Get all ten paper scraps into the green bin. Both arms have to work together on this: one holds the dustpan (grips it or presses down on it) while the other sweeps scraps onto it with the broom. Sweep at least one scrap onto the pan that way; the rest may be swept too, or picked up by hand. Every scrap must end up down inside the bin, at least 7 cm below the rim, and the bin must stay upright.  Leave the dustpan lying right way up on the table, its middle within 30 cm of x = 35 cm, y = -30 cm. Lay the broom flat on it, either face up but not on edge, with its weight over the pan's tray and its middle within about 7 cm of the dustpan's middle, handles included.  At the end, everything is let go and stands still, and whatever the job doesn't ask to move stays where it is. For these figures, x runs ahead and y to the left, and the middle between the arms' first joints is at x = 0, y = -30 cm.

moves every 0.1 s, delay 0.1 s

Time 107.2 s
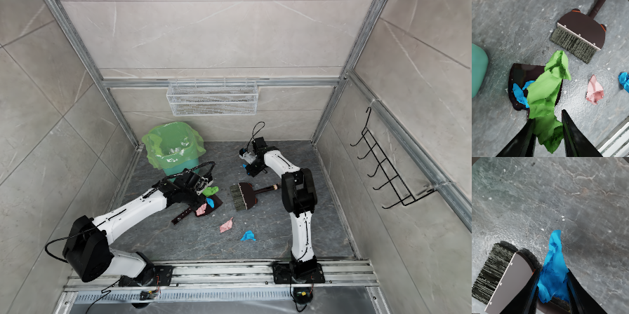C551 R518711397472592526569501572035 L461694349528589535577501436035

R481497490501497500500 L480472511499490501500
R478498488501496500500 L478465516500489501500
R482498490501497500500 L482474512500491501500
R482497489502497500500 L481478511498491502500
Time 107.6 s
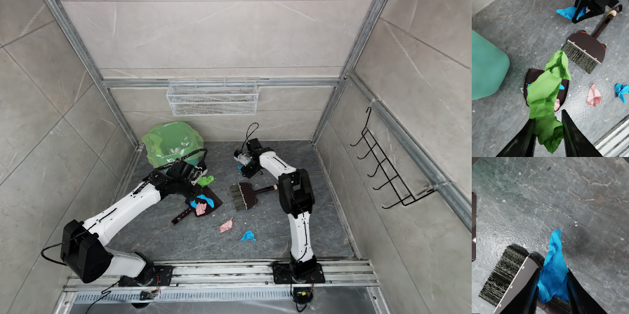C551 R511711394471592524566501575035 L457682354528587541582501443035

R482497490502497500500 L480479510497491503500
R478496488502496499500 L478471515498489502500
R482494491503497500500 L482479512498491502500
R482494491503497500500 L481481511498491502500
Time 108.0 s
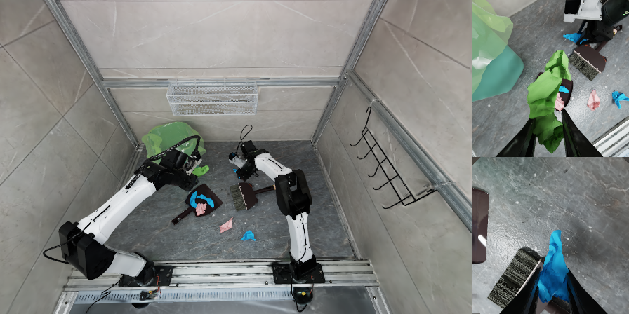C551 R504712390469593522562502578035 L453670360525585546587501450035

R483494492503497500500 L479483512497491502500
R480494491503497499500 L477476518498489502500
R483494492503497499500 L481481514498491502500
R482494492503497499500 L480483514498491502500
